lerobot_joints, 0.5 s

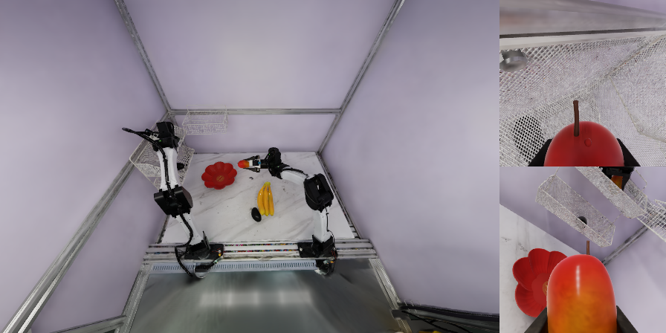R joints 27 120 88 22 -57 -47, 423 82 227, 10 99 -11, 79 -1 62, 45. L joints 18 112 127 -50 -17 -45, 488 518 341, 65 52 -55, 76 -46 46, 44. Camera -135 64 872, 64 -1 -77, -2 -100 0
{"right_j1.pos": 27.3, "right_j2.pos": 120.1, "right_j3.pos": 88.2, "right_j4.pos": 21.5, "right_j5.pos": -56.5, "right_j6.pos": -46.9, "right_grip.pos": 47, "left_j1.pos": 18.3, "left_j2.pos": 111.7, "left_j3.pos": 126.6, "left_j4.pos": -50.3, "left_j5.pos": -16.6, "left_j6.pos": -45.3, "left_grip.pos": 46}

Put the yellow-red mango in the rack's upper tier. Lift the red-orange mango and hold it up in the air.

{"right_j1.pos": 27.3, "right_j2.pos": 120.0, "right_j3.pos": 88.1, "right_j4.pos": 21.7, "right_j5.pos": -55.7, "right_j6.pos": -46.9, "right_grip.pos": 0, "left_j1.pos": 18.3, "left_j2.pos": 111.7, "left_j3.pos": 126.6, "left_j4.pos": -50.1, "left_j5.pos": -16.6, "left_j6.pos": -45.5, "left_grip.pos": 0}
